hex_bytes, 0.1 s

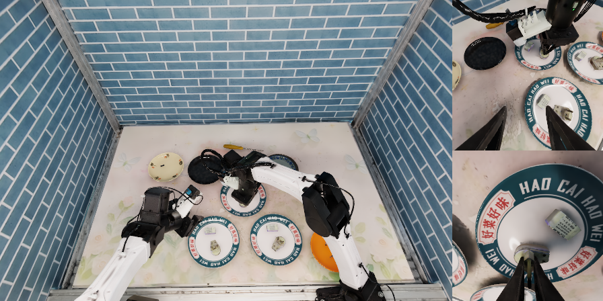R 59 863 437, -2 100 2, 58 -1 82, 12. L -117 780 347, 50 70 51, 73 -2 -69, 58. Camera 899, -1 79 62, 100 1 0

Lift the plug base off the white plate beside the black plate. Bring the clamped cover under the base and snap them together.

7FF800815800800800B1A80080080080080080060E
